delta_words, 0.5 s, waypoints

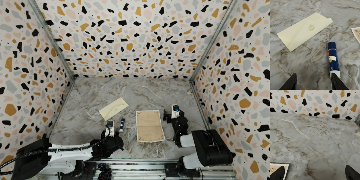R 273 776 437, -3 26 97, 100 -8 5, 94. L -136 790 301, 4 50 86, 100 2 -5, 54. Camera 871, 1 78 63, 100 -1 0

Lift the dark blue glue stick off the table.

L right 30 down 9 near 14 tipnear 2 cw 3
